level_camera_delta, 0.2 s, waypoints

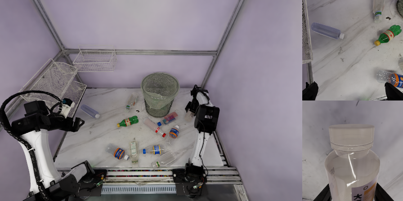R 338 839 559, 1 100 1, 84 0 -55, 56. L -402 587 335, 14 81 57, 97 0 -23, 93. Camera 880, 1 77 63, 100 -2 0

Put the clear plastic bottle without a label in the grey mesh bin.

R498474494498500500494 L500500500500500500501
